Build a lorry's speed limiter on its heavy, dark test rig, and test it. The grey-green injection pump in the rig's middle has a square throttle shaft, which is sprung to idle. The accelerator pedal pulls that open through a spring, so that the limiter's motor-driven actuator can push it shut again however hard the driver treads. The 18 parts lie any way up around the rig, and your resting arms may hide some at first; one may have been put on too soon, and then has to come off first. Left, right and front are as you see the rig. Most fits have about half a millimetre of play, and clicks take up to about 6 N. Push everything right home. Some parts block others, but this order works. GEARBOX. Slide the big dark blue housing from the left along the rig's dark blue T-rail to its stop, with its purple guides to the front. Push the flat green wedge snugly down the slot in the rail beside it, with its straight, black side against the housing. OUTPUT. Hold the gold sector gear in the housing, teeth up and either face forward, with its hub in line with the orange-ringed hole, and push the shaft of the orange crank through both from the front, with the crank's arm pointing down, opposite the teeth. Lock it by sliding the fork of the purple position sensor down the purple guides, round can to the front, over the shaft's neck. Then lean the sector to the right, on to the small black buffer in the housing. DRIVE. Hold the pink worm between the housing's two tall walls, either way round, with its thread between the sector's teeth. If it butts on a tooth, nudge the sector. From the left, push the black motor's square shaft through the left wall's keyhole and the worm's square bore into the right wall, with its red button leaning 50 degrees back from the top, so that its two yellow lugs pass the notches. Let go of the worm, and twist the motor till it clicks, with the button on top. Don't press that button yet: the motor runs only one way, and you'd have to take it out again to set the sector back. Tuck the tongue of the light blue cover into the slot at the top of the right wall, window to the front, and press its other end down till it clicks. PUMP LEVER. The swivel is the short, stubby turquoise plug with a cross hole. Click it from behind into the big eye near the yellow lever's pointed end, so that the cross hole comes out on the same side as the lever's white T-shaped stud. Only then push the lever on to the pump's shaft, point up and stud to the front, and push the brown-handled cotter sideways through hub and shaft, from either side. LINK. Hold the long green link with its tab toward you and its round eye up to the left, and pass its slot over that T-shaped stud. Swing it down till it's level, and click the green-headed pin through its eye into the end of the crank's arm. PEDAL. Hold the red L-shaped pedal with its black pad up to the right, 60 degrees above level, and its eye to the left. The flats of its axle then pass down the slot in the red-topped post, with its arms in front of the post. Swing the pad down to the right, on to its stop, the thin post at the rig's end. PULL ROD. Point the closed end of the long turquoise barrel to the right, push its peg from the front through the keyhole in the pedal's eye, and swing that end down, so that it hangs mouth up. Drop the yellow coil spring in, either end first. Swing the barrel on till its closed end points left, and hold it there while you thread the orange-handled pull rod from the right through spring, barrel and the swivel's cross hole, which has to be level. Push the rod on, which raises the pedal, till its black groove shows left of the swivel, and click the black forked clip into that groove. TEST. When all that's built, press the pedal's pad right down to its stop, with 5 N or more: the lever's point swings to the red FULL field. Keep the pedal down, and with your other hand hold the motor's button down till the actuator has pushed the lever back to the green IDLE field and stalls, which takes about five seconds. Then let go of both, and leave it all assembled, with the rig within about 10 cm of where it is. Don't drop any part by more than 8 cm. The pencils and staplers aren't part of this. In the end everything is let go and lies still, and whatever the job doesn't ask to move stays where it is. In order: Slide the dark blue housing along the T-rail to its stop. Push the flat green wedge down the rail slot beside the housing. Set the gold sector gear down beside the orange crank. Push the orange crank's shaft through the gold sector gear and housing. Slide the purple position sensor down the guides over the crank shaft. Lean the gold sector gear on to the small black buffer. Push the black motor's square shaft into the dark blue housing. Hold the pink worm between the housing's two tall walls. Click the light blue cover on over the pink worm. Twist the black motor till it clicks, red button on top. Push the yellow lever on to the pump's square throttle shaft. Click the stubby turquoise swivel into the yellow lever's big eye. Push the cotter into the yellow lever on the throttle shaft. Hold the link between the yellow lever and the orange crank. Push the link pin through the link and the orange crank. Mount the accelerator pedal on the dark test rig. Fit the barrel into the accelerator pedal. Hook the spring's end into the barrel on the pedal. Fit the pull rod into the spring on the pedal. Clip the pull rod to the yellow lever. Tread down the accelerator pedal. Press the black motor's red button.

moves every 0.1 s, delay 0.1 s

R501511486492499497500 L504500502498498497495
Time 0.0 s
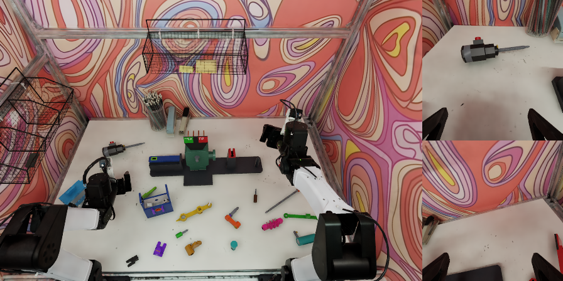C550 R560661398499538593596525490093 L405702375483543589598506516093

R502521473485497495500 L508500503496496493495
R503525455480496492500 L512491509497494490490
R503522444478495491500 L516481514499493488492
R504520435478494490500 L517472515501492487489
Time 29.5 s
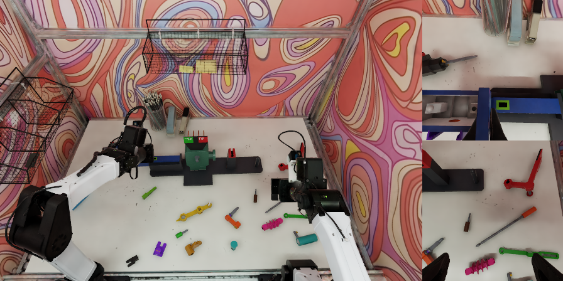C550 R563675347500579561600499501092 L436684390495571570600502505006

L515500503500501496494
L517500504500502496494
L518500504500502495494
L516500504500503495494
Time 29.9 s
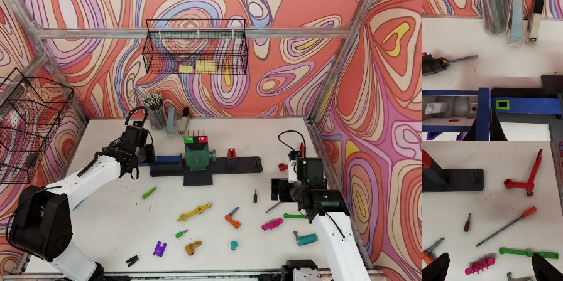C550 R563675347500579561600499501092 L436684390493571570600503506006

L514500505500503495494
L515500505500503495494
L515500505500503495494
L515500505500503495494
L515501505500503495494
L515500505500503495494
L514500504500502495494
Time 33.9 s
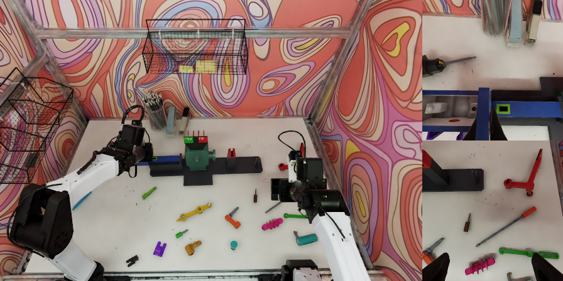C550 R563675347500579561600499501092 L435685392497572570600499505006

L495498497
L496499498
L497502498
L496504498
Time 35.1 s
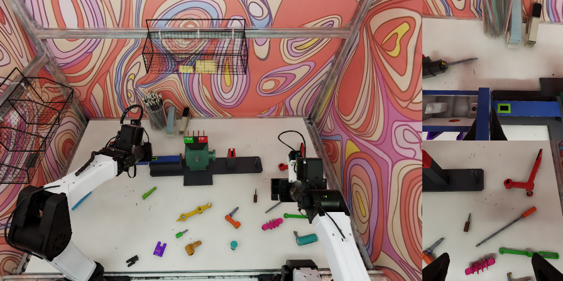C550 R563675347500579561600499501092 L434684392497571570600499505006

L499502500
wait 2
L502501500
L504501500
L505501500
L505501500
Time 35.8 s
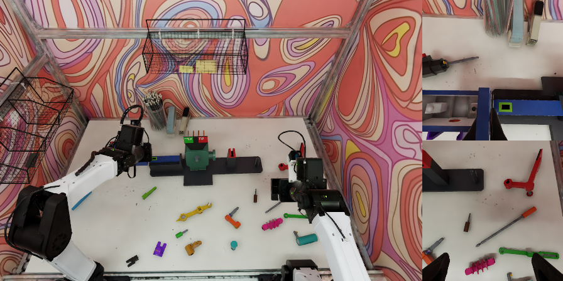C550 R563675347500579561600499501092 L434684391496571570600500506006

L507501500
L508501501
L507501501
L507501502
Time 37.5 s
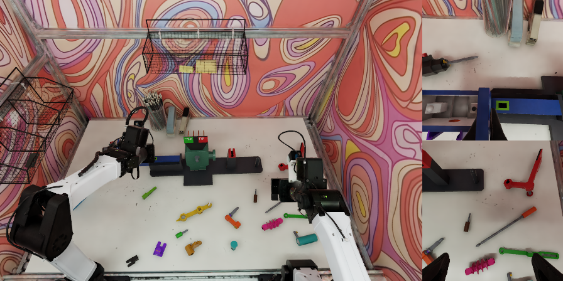C550 R563675347500579561600499501092 L436684391493571570600504507006

L513501503500502495494
L513501503500502495494
L507501501500502497494
L500500500500500500494
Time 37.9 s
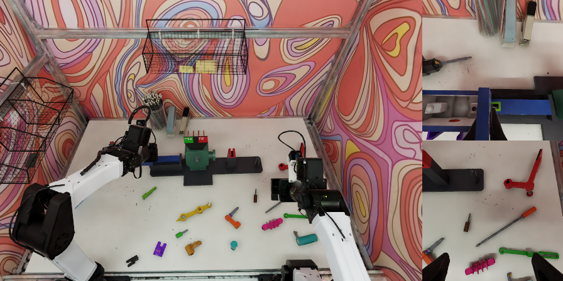C550 R563675347500579561600499501092 L440684391497571570600500505006

L500500500500500500494
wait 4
L501500500
L503500500
L506500500
L508500501
L508500500
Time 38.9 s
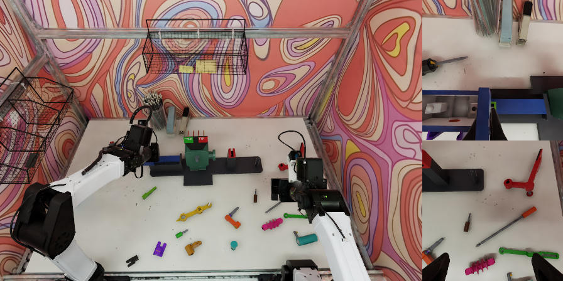C550 R563675347500579561600499501092 L441684391498571570600499504006

L507499500
L507499500500499501494
L507499500
L508499500
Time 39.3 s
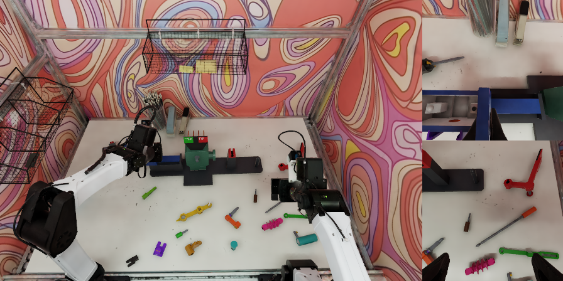C550 R563675347500579561600499501092 L444684392498571570600499503006

L507499500500498501494
L506499500
L506499500
L505499500
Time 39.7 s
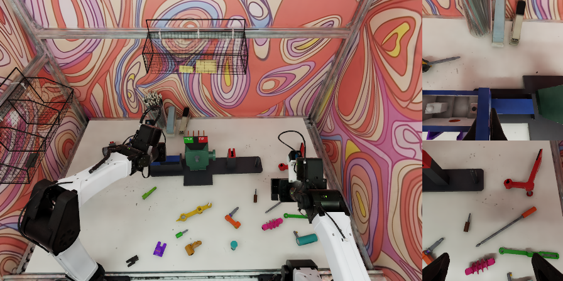C550 R563675347500579561600499501092 L447684392498571570600500504006

L505499500
L505499500501498502494
L505499500501497502494
L504499500501497502494
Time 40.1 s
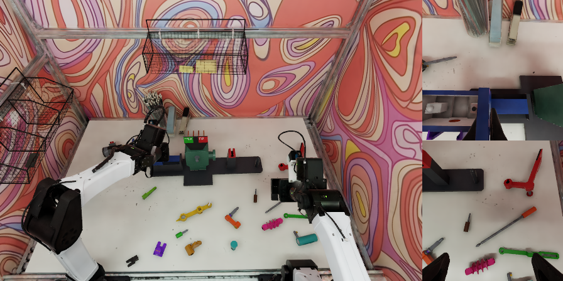C550 R563675347500579561600499501092 L449684392497571570600500504006

L505499500501497503494
L504499500501497503494
L502499500501497503494
L501499500501497503494
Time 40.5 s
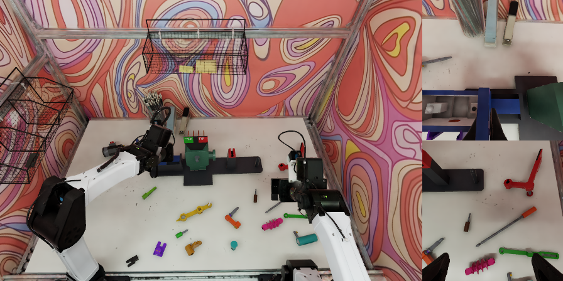C550 R563675347500579561600499501092 L454684392497571571600500504006

L501499500501497502494
L502499500501498502494
L505499500500499501494
L508499500499501500494
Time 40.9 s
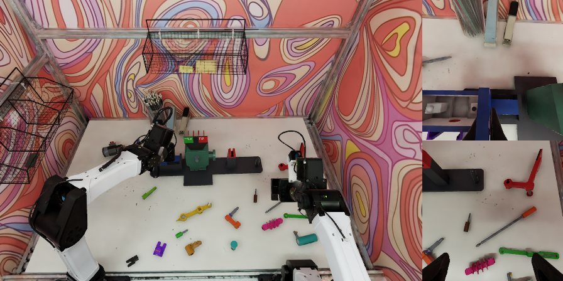C550 R563675347500579561600499501092 L454684392496571571600501506006

L510499500498503498494
L513498500500505496494
L500500500500500500494
hold
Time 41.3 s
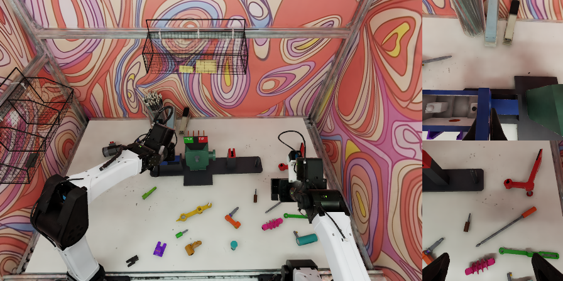C550 R563675347500579561600499501092 L454684392495571570600501506006

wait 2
L501500500500500500514
L501500500500500500512
L500500500500500500509
L496503499
L494503499
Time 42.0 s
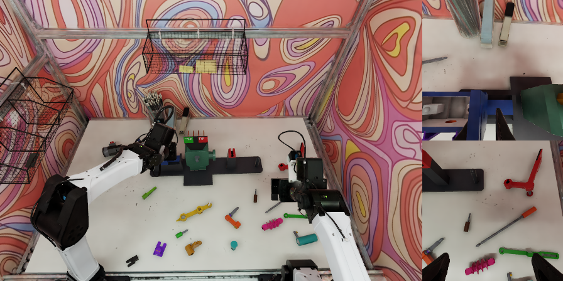C550 R563675347500579561600499501092 L456683392498571570600499504018

L494503498
L494504498
L494505497498499502500
L494501492498499503500
L494497487497499503500
L494492481497499503500
L494486477498499503500
L496478478500499501500
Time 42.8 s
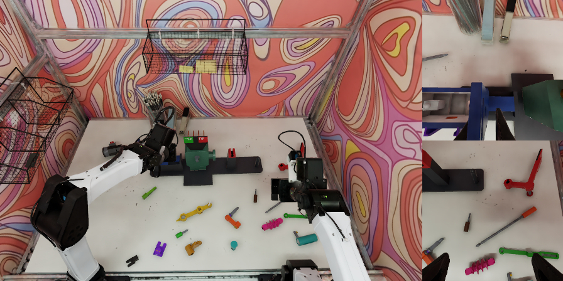C550 R563675347500579561600499501092 L456684391497573569600500504018

L496475481502499500500
L495482486
L494490489
L494495492
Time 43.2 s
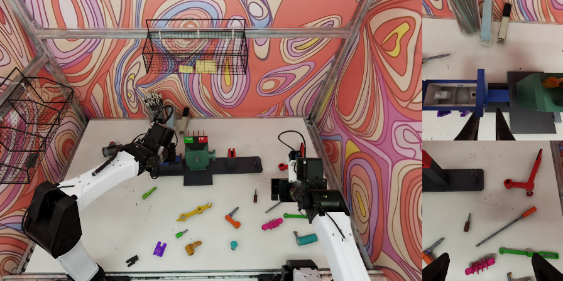C550 R563675347500579561600499501092 L457678387499571570600498504018

L493496492
L494496493
L494496493
L494497493
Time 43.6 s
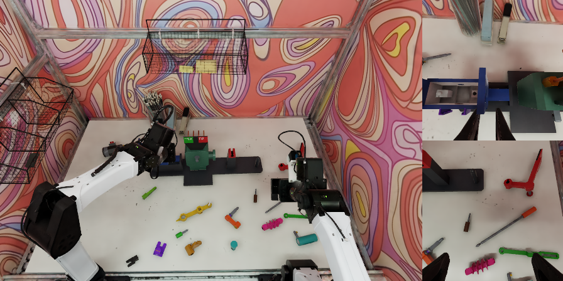C550 R563675347500579561600499501092 L456678387498572570600498504018

L496498495
L497501497
L499503499
L500503500
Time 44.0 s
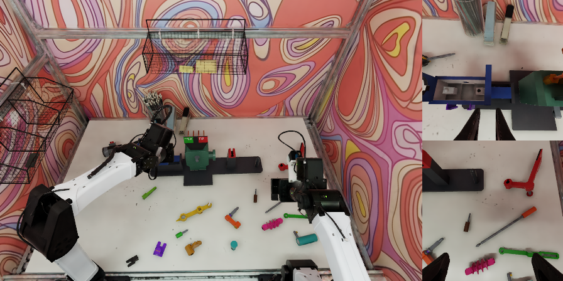C550 R563675347500579561600499501092 L455676385497571570600500505018

L500502500
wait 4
L499498491498499501500
L498494482497499502500
L498485472497499502500
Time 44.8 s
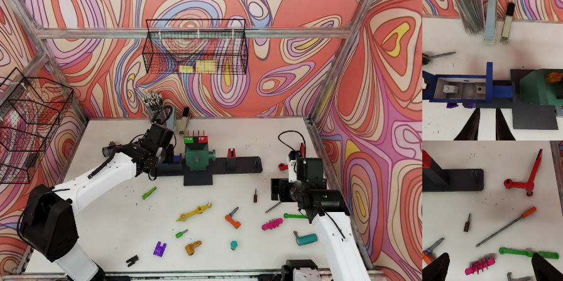C550 R563675347500579561600499501092 L455677384496572569600501505018

L498475466
L497474467497500498500
L496479470496501496500
L492494482491502493500
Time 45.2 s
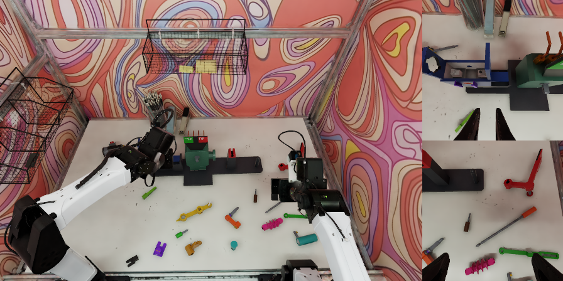C550 R563675347500579561600499501092 L456671374497573568600501504018

L492505491487503489500
L490517499483504484495
L486523504482503481495
L488525504481504479495
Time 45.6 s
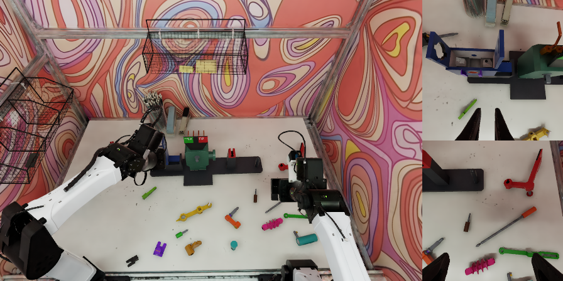C550 R563675347500579561600499501092 L452671372502579561600494505016

L491529502481505478500
L491530500481506477500
L490527498482505476500
L489520498485504474488
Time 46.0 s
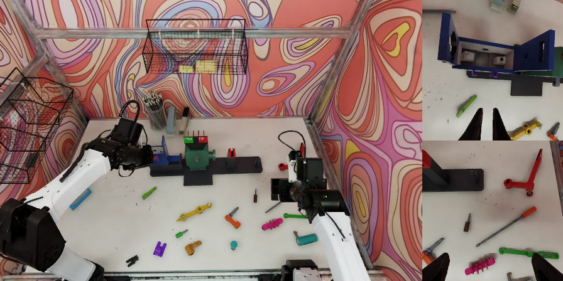C550 R563675347500579561600499501092 L443679374519587546596473512011

L490515498487504472488
L490510497489503471500
L489507498491503470500
L488504500493502471500
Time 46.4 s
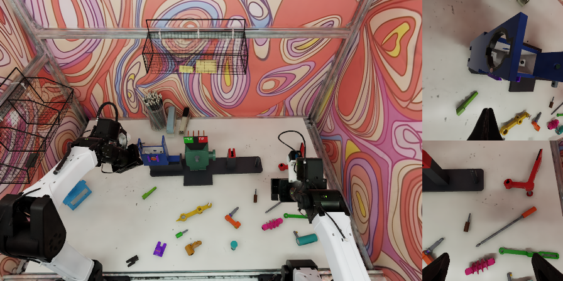C550 R563675347500579561600499501092 L435683375538585538586453520000

L486502502495501472500
L489505510498501478500
L491509516499501483500
L499517526501502489500
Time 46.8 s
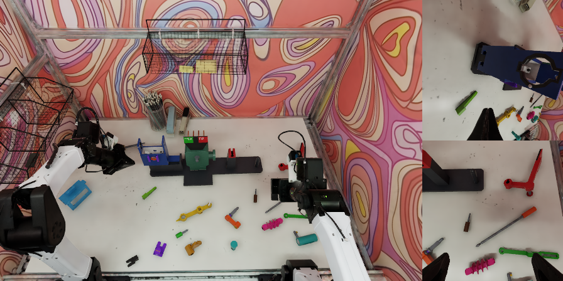C550 R563675347500579561600499501092 L427686377553577536573437527000

L502520534503502493500
L505517538504502495500
L507514538505502496500
L509509528504502495500
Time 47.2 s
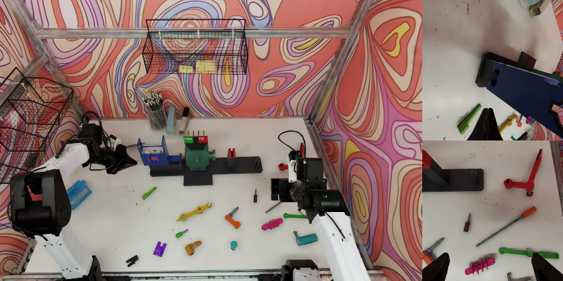C550 R563675347500579561600499501092 L426695384556576534570435530000

L513506519503502495500
L512500511502502495500
L509496509502502496500
L506496508502502496500
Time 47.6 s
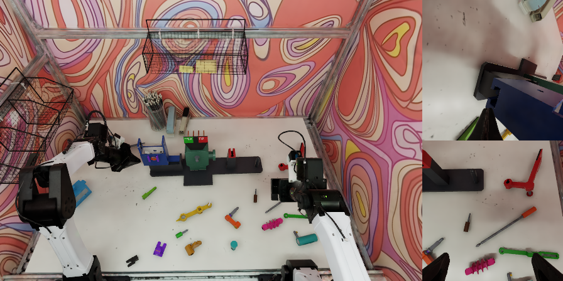C550 R563675347500579561600499501092 L428698388556575534570434529000

L505496508502502496500
L505497507502502496500
L505497506501502496500
L504497505501502496500
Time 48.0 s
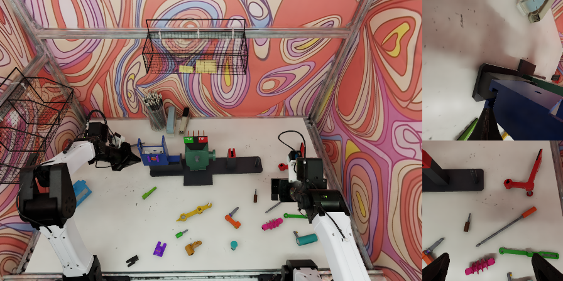C550 R563675347500579561600499501092 L428698389557575534569434528000

L504497503501501497500
L502498501
hold
hold
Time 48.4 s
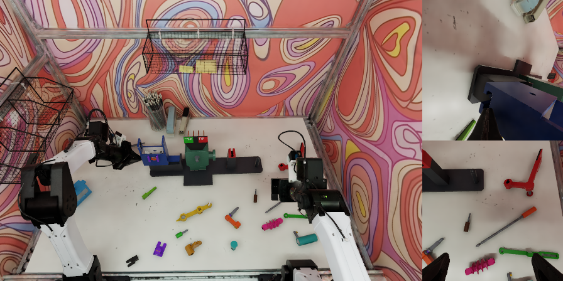C550 R563675347500579561600499501092 L429697390560573534568432527000

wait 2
L502501500
L505500500
L508500500
L509500499500501500500
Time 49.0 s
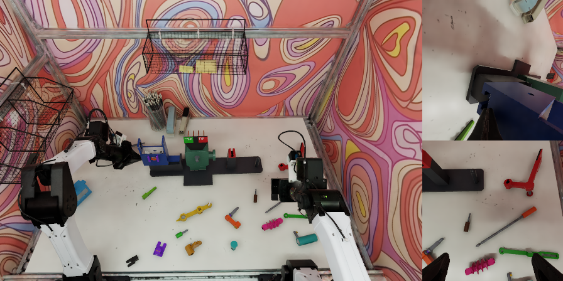C550 R563675347500579561600499501092 L430697390560572535567431527000

L508500499
L508501498
L510500498
L510501498
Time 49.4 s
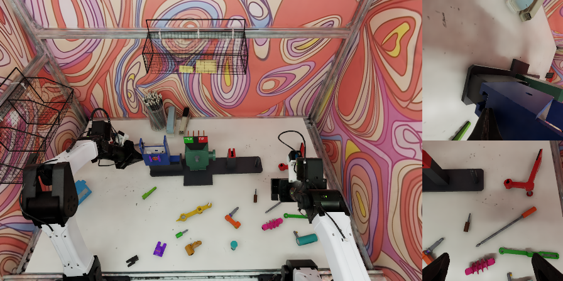C550 R563675347500579561600499501092 L432697391561572534567431526000

L510501497500501500500
L509501497
L508501496
L510502496
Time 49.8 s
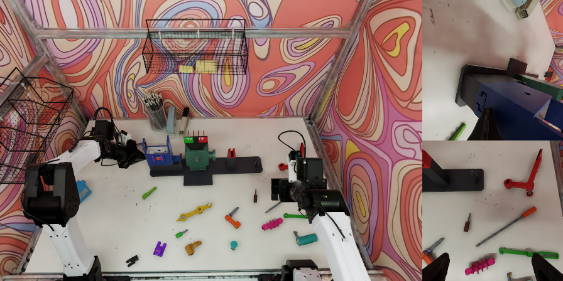C550 R563675347500579561600499501092 L434696391561571534567430525000

L510501495499501500500
L509501495
L509501495
L510501496
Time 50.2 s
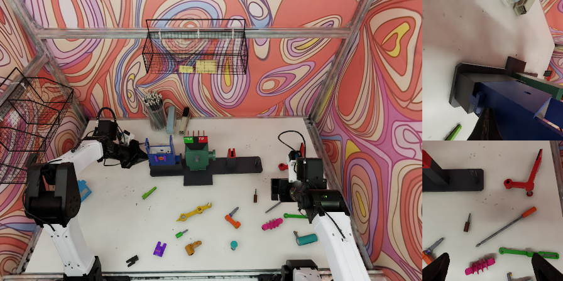C550 R563675347500579561600499501092 L437696391562571534567430525000

L510501496
L510501496500501500500
L509501496
L508501496
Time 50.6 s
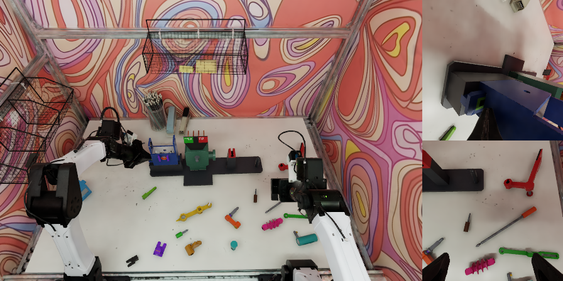C550 R563675347500579561600499501092 L440696391563570533566429525000

L509501495
L510501495
L510500495
L512499495500501500500
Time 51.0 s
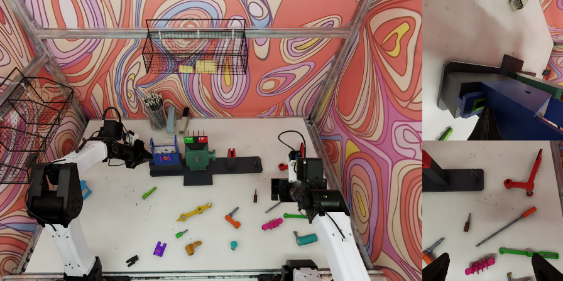C550 R563675347500579561600499501092 L442697391563570533566429525000

L515498494
L517498494501503499500
L500500500500500500500
L500500500
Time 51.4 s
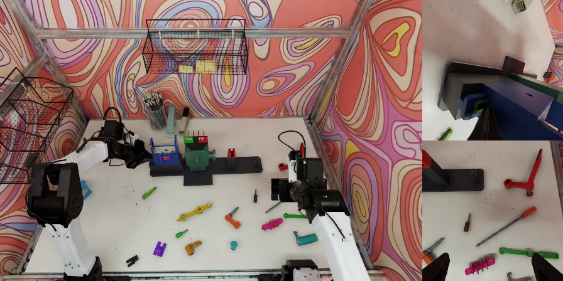C550 R563675347500579561600499501092 L442697391561571534566430527000

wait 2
L493499496503503503514
L485499493505506507506
L480500484512513514505
L480499474518520521500
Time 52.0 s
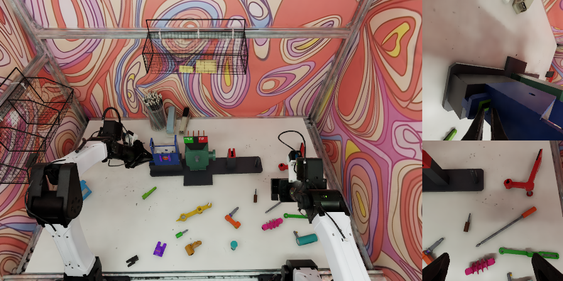C550 R563675347500579561600499501092 L440698391561572534569431523006

L481501460524527529511
L482500454529532535510
L483504450530536538513
L482508451529538539509
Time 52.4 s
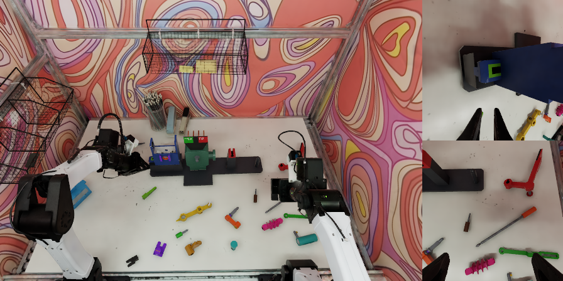C550 R563675347500579561600499501092 L437699378553578534584447491016

L483512451527538538518
L481515452524537537514
L483514458519530529507
L486512464514524523500
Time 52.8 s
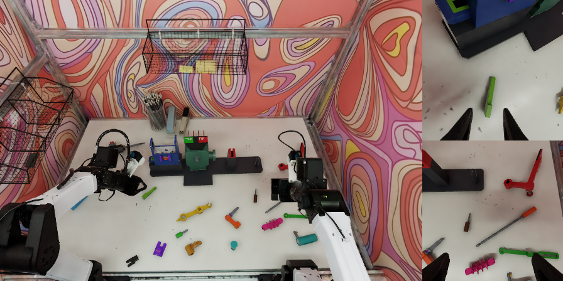C550 R563675347500579561600499501092 L434702362541584535586477454035

L489507480510514515500
L492504491507508510500
L493501499505504507500
L494501500503502505500
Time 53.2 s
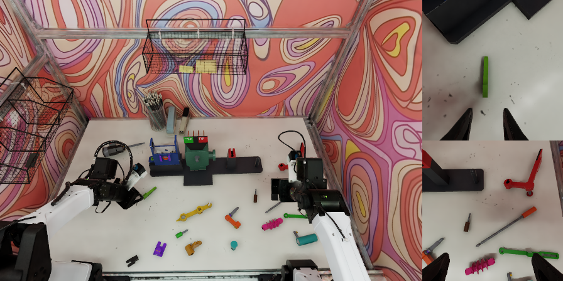C550 R563675347500579561600499501092 L432705353536586536577495436035

L495501499502501504500
L495501499502500504500
L496501499502500503500
L497500499
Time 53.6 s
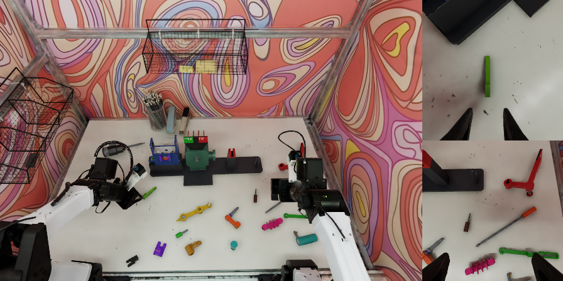C550 R563675347500579561600499501092 L432705354534586537576498435035

hold
hold
hold
hold
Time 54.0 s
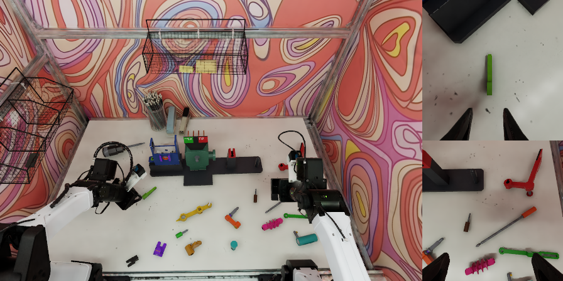C550 R563675347500579561600499501092 L431705353532587538576500435035

L502503504501499500500
L504505509502498499500
L507511511502498499500
L507516512
L506519508
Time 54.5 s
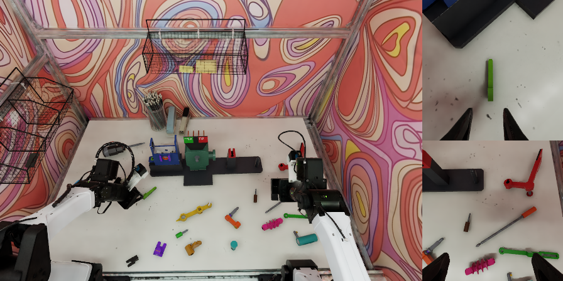C550 R563675347500579561600499501092 L432706355532586540576502434035

L505517507
L504513506499498499500
L504512506
L503511505
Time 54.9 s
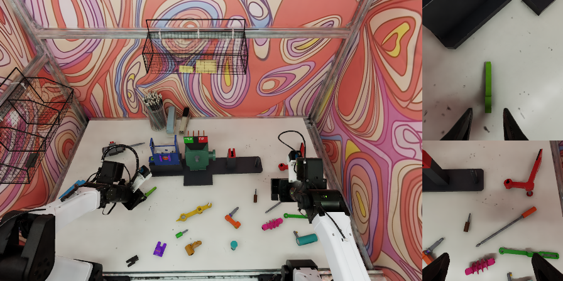C550 R563675347500579561600499501092 L434711357532586540576502435035

L503511504
L503511504
L503512503
L502511502497498500488
